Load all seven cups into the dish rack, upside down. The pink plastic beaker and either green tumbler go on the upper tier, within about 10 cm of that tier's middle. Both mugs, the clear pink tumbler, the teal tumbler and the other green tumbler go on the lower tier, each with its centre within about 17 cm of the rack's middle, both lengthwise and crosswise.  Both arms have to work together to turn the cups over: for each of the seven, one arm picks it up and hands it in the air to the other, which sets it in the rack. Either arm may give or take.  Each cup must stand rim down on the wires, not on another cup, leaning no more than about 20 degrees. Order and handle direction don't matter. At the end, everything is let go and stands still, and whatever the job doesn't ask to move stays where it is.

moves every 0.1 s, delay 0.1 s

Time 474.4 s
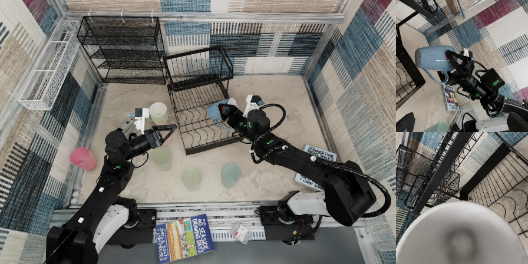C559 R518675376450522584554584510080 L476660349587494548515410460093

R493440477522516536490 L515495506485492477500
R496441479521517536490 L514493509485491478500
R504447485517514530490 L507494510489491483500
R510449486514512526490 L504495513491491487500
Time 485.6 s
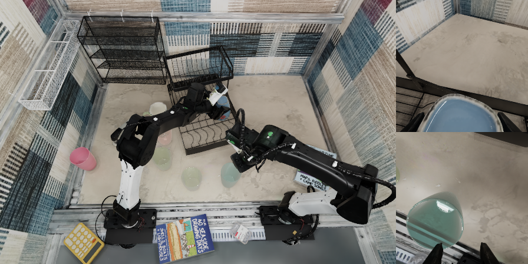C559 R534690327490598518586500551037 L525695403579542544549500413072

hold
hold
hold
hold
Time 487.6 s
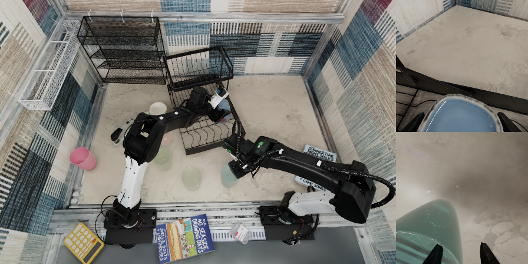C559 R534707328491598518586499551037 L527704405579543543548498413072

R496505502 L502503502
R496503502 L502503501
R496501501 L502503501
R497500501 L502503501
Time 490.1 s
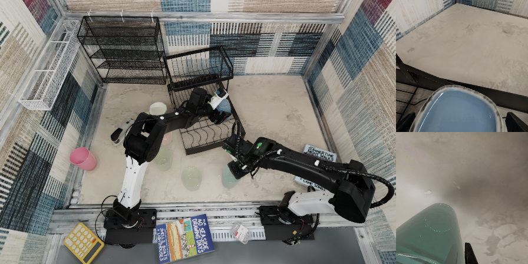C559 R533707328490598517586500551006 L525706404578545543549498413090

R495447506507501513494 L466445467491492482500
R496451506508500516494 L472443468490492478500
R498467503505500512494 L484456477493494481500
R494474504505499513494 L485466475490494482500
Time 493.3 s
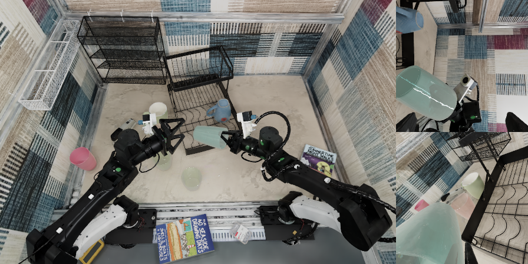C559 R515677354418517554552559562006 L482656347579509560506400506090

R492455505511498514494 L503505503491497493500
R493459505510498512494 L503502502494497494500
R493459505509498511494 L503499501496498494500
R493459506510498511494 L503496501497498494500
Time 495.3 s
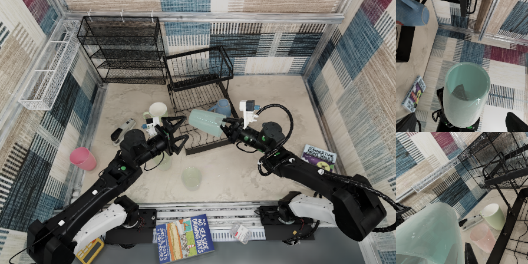C559 R511661358416494553540559570006 L484658349577509563495402520090

R501503501
R500503500
R500503499
R500503499
R501503500
R500503500 L508499509501501503500
R500503500 L516497519502503506500
R500503499 L524494525503503506500
R500502500 L528489527505503504500
R501502500 L525487520506503501500
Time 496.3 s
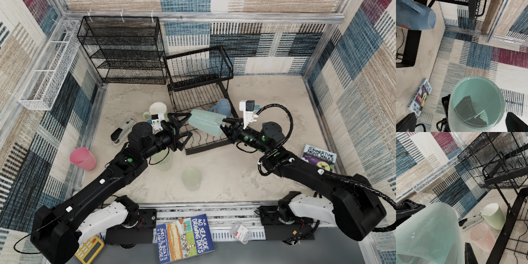C559 R512662359417495555542559569006 L490662356577517562502403523090

R498501497 L523484514507503499500
R498500497 L516486511506501499500
R498500498 L512486508505500498500
R499500498 L507485506504500498500
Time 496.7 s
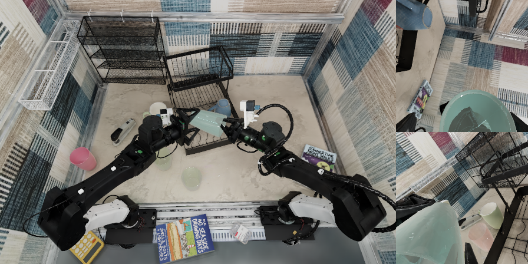C559 R512662358416495554541559569006 L496662359578516560503402522090

L505485505504500498500
L504485504504500498460
L503486503504500499460
R500497500 L503489503503500499460
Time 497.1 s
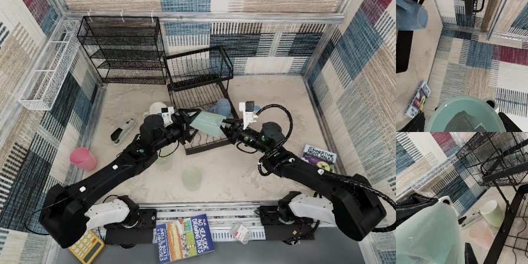C559 R512663358415496553541559569006 L496660360578514561502402520068

R500495501 L503492502502500500460
R500496501 L503492502502500500460
R500496500 L503493501501500499460
R500497500500501500530 L502495500
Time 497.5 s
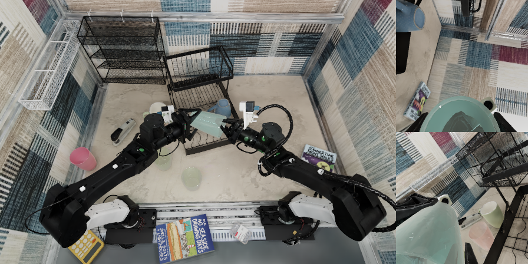C559 R512662358416495554541559569006 L496659361578514561503402518064

R500498500500500500530 L502496500
R500499500500500500523 L501496500
L499495500
L498494500
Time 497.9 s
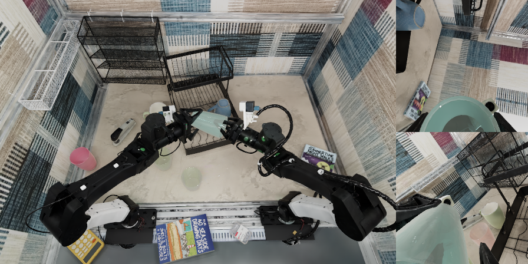C559 R511662358416494554541559570036 L497660360578514560503402519064

L498495500
L498495500
R514499495 L494496502
R527499488 L490497504
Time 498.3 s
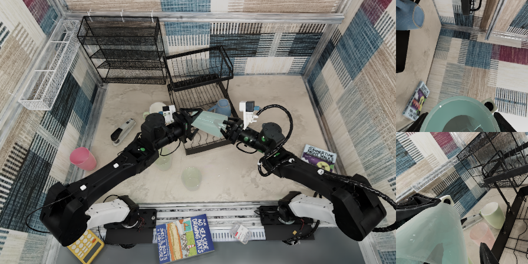C559 R512661357416494553540559570036 L497659361578514561502402519064

R530500486 L489498504
R527512484498495491500 L487499505504501507490
R521524484495490483500 L486501505507502514490
R512530485495486477500 L488504505510502520490
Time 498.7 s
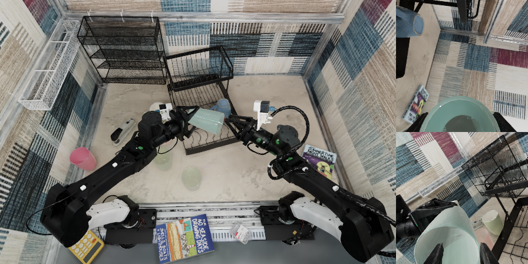C559 R522655354416490554541555573036 L494658363577514562503402517064

R504526484497484475500 L492509503510502524490
R495525482499482474500 L496517502509502526490
R493530480499482473500 L497522504509500527490
R491535479498483473500 L497527508509499528490
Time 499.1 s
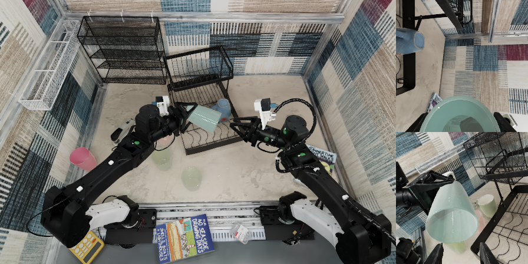C559 R524656350410507544542544579036 L492656366575519564520402505064

R490538478498484473500 L498531510508499529490
R487538474499484473500 L498533512508499530490
R485538470499484473500 L497532512508498530490
R484538468500485473500 L497531512509499530490
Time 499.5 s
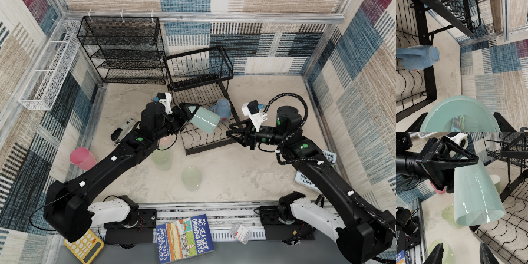C559 R519662344409530528537531588036 L492662369567530568545411494064

R484538469501487472500 L497531513509499529490
R483539469501488472500 L496531514509499529490
R483538469502490472500 L496531514509498529490
R483537470503491472500 L496530514509498529490
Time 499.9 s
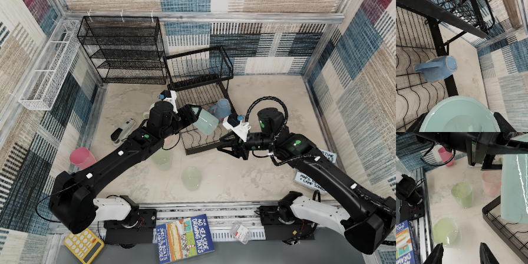C559 R511668333414549515528520594036 L492668374558538572565426486064

R483536471503492472500 L496529514510499528490
R490529482502496478500 L495522511507499522490
R491528483502497478500 L495519512508499521490
R489528480503496477500 L496517514509499522490
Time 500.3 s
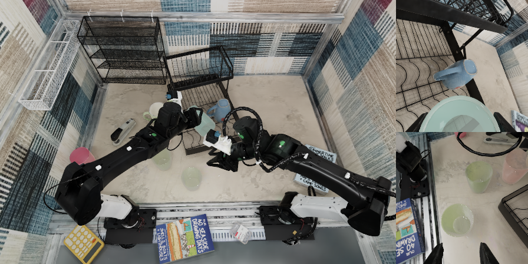C559 R504674324425565509522512597036 L491674377549543576580442481064

R489524480502496480500 L498514512507499519490
R487526480502496479500 L497515516508499520490
R488528480502497476500 L495514519509499522490
R490523484501497480500 L495511516507499518490
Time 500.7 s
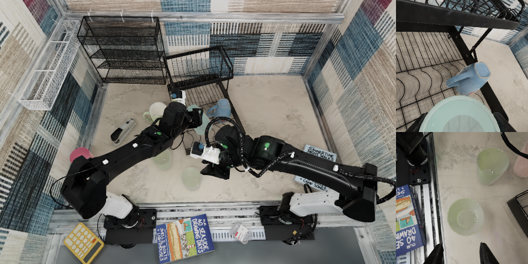C559 R497678318435576506515506599036 L491677381542544579587456478064

R491525485501497478500 L493511521507499520490
R495527487501497475500 L491509525508499522490
R492527487501494473500 L490511532509499524490
R495529488500493473500 L488515533509499524490
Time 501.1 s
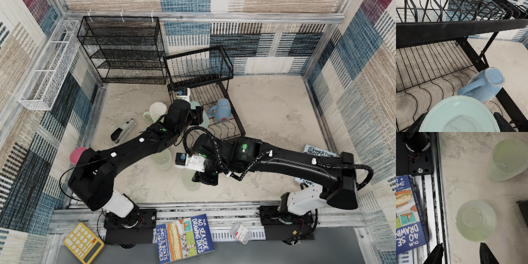C559 R490681313448585504510501600036 L492678387535544583593473475064

R504528494500495476500 L487515528507499521490
R510528496501496479500 L490516520505499516490
R513527497500496482500 L493515513504499512490
R512527497500496484500 L494515509503499509490
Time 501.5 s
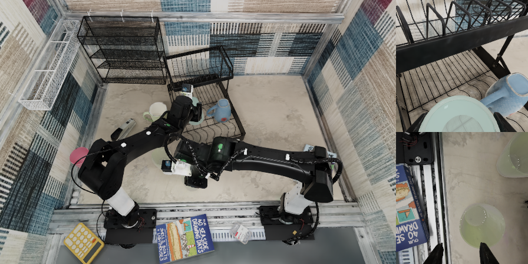C559 R486687311464593502506500600036 L490682395527542586596491474064

R510525498500496486500 L494516507501499507490
R509523498500496488500 L493518505500499506490
R508521498500496489500 L493520504499499506490
R508520497500496489500 L493522503499499506490
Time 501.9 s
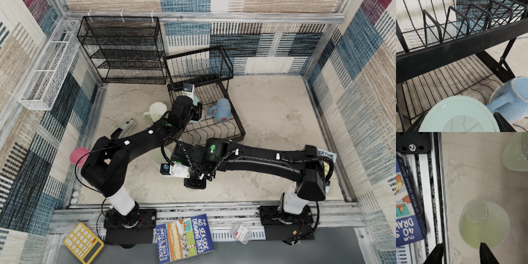C559 R486691312469595501504500600036 L490682397527540588596494474064

R507520497499496489500 L493525503498499507490
R508518497499497489500 L492525501497499507490
R509516496499497491500 L492525500496499506490
R510513496499497492500 L492523498496499506490
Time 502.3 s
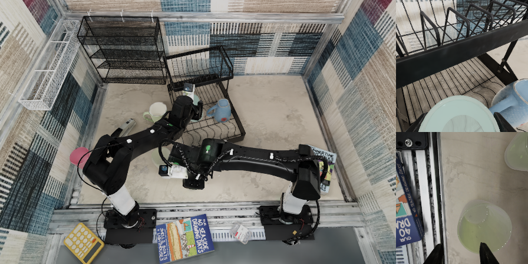C559 R485693312473596501502499600036 L490683398526538588596495473064

R510512496499498492500 L492522498496499505490
R511512496499498492500 L493523498496499505490
R510512496499498492500 L493523498496499505490
R509511497499498493500 L494521497496499505490
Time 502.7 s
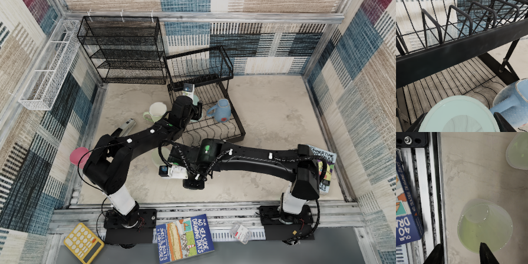C559 R486694312475597501501500600036 L489685399525540588596497474064

R507508497500498495500 L495514498497500504490
R504504498 L497506499
R502501499 L498501499
hold
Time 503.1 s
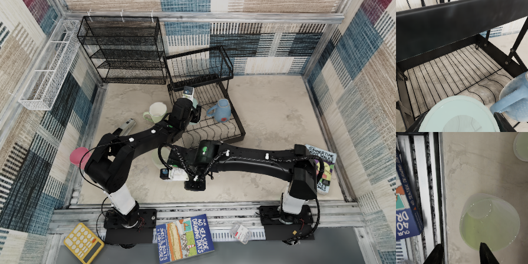C559 R488696311479598500499500600036 L488688398524542588597499474064

L501501498
hold
hold
hold
hold
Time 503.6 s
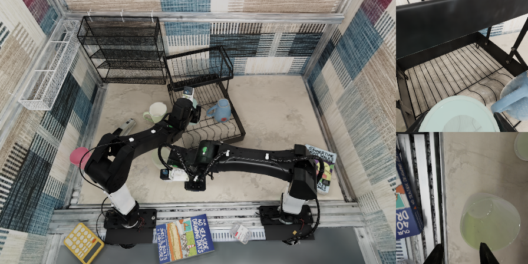C559 R488696311479598500499500600036 L488689398523543587597500474064

hold
hold
hold
R499512501 L496507502501500501490
R497523501 L493515503501500503490
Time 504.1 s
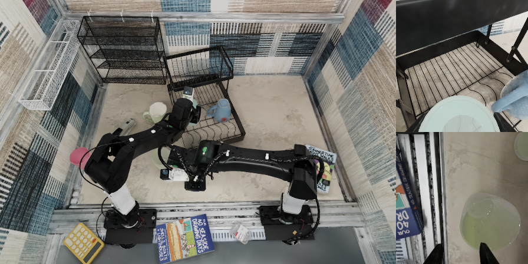C559 R488696311479598500499500600036 L488689398523543587597500474064

R496533501 L494521503
R494536502 L496521505
R492534503 L499517505
R491530504500501503500 L501512505
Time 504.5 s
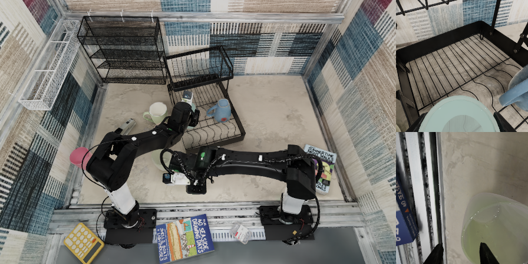C559 R489708310482598499499501600036 L485697397522545586597503474064

R490522504501501504500 L502505505503500498490
R491517504501501504500 L502502505503500498490
R493512504501501503500 L502501505
R494508503 L501502504
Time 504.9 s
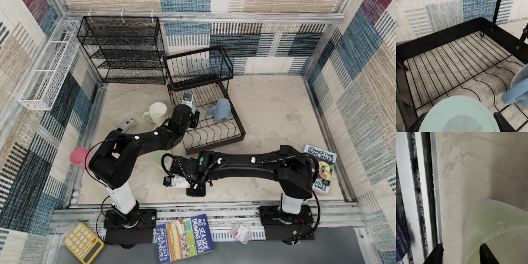C559 R488713310481598500499500600036 L485698398522544587597503474064

R495506503 L501503503
R497505503 L501503503
R498505502500501501464 L501503503501500500519
R499505502500501500464 L501503503501500499519
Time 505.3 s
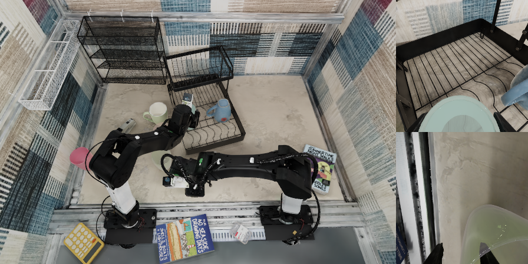C559 R487714311479598500499500600026 L486698398522544587597503474064

R500504502500501500484 L500503503501500500518
R500504502499501500493 L500503501
R500504501499501500494 L499504500
R500504502500501500494 L499504499
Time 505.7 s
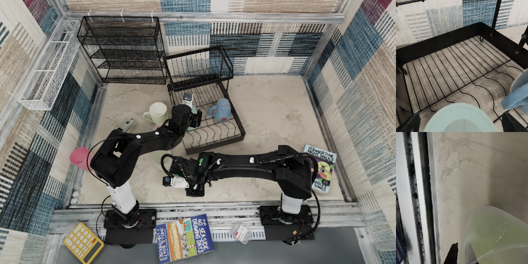C559 R487714311479598501499499600007 L486698399522542588597502474082

R500494501 L497495490497500499500
R500484501 L495486482495499497500
R501470503502500503494 L493479474491497493500
R501455504504500506494 L493468470489496488500
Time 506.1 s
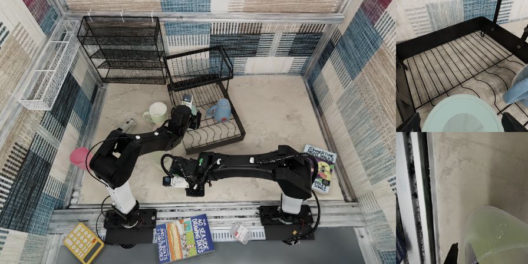C559 R488714311480598500499499600007 L484698396521546586597501476082

R499452505505500508494 L495471474490496487500
R498443508508501515494 L497478474486496485500
R498439511512501520494 L499483474483495483500
R500444513514500523494 L500480473481495480511
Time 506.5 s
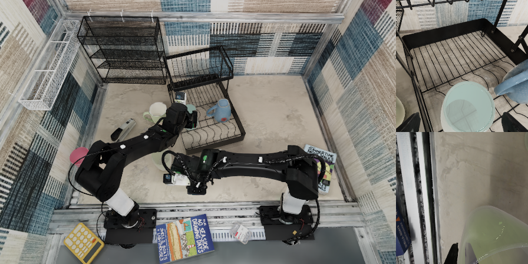C559 R488704312473596505500495600007 L482692390523552582597487481082

R501452515515500524494 L500474473481494478511
R500460518516500524494 L500471472481493478506
R497462522517500525494 L499472471480493478500
R495461526518500527494 L499472469479493478500
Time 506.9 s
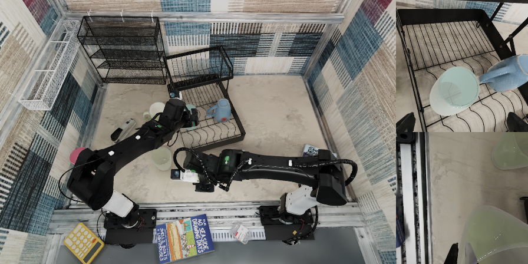C559 R491697314459590515501484599007 L482686384529560575594468489092

R494457529518500528494 L499470467478493478500
R493455531519500530494 L500466465478493478500
R492454530519500530494 L501462463478493479500
R493453530519499531494 L501459461478493479500
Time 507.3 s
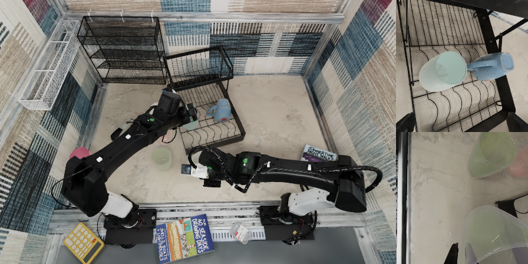C559 R495694322442576528507470595007 L483677377537568564585448506092

R493450529520499531494 L500457460478494479500
R490453521516499526494 L498469467483495485500
R489450518516498526494 L497469467482495486500
R490448518516497527494 L498466466480495485500
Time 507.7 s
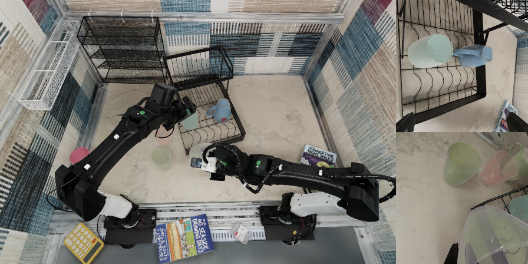C559 R496690329431562538514460590007 L483668370545571555575437520092

R493453515514497524494 L498469472484496488500
R496451517515498525494 L498467472483496486500
R494446516517497528494 L498471469479496486500
R496444517519497531494 L499469468477495484500
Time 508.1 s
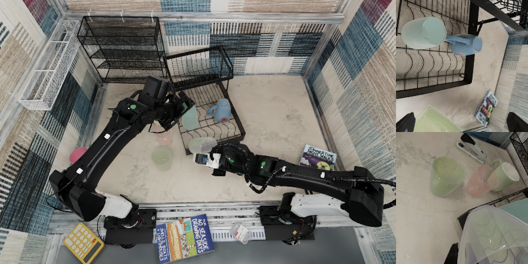C559 R497688334423548543520454587007 L483657365552571547565431532092

R498441518521498532494 L501468470476495482500
R497435518522498533494 L502479471474495482500
R497429517523497534494 L503486474472495482500
R498428516521497530494 L506494478476496486500
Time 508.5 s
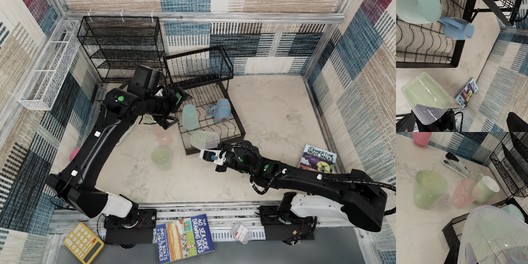C559 R499684340418530548529450581007 L483648361561569540552428546092

R498433512518497524494 L507497482481497489500
R499439507515496519494 L507498485486498491500
R499446504513496516494 L506497487489498493500
R500451504511497514494 L505498489491499494500
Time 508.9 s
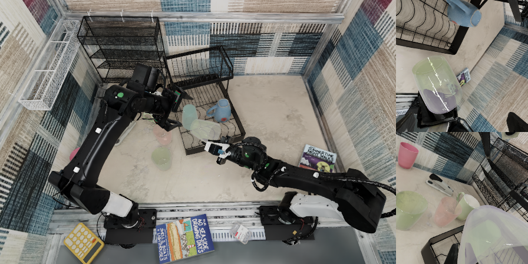C559 R499676345414513550536446576007 L485648359566568531543432559092

R499453504510498513494 L504499491492499495500
R499454504510498512494 L504500492493499496500
R499453504510498512494 L504501493493499496500
R500452505510498512494 L504502494493499496500
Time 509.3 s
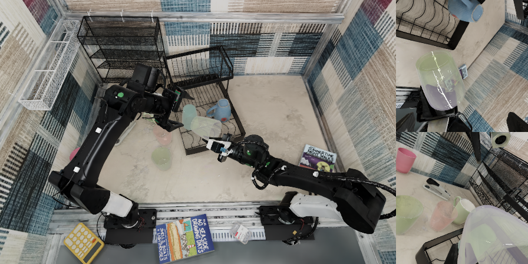C559 R500674346413509549537446575007 L486648358568567529539433563092

R499452504510499512494 L503502494494499497500
R499455502509499511494 L502501494495500497500
R498458500509499511494 L501500493496500498500
R498460500509499510494 L501500493496500498500
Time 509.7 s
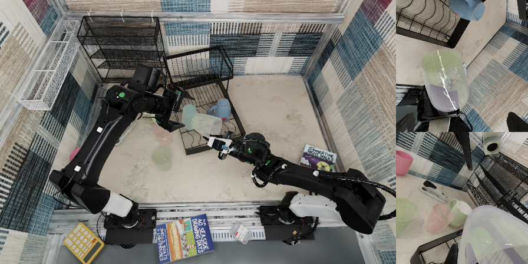C559 R500672348413507549538446575007 L487649358569567528538434565092

R498460500508499510494 L501500493497500499500
R499461500508499510494 L500500494497500499500
R499464500508499509494 L500499494
R501474499506499507494 L500499495
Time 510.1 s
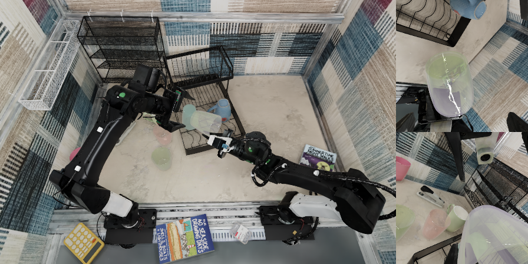C559 R500667348413502549540444573007 L487649358570566527536435567092

R501485498503499504494 L499499495
R502494499 L499499497
L499499498
R501502500 L499498498
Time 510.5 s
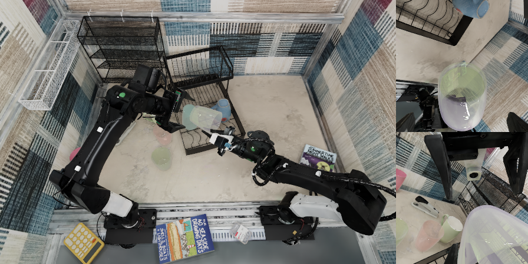C559 R500661348412495548542443571007 L487649357570567525536436568092

R500502500 L499498499
R500502500 L499498499
R500503500 L500497499
R500503501 L500498499
R500503500
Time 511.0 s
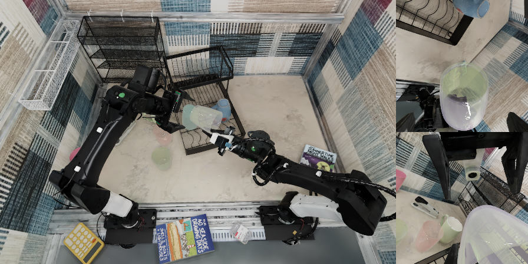C559 R500661348412494548542443571007 L487649356570567525536436568092

R500503500
R500503500
R500502501
hold
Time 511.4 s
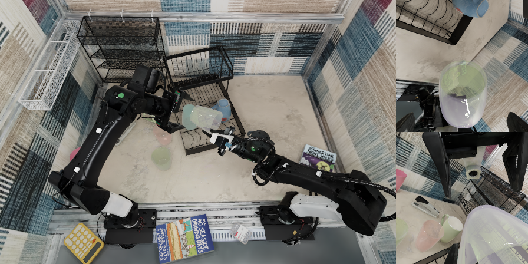C559 R500661348412495548542444571007 L487649356570567526536436568092

hold
hold
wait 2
L506509506
L513517512501498501500
